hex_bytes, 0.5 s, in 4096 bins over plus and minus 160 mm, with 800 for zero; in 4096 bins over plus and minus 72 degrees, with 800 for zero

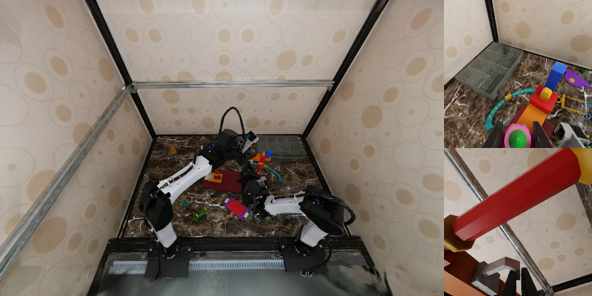R 132 669 459, 9 -2 100, -52 85 7, 3. L 143 591 472, 82 43 38, 42 0 -91, 26. Camera 897, 0 76 65, 100 0 0

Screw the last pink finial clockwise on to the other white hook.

800800800800800800FFF8B57CB7918257CB7EB61C
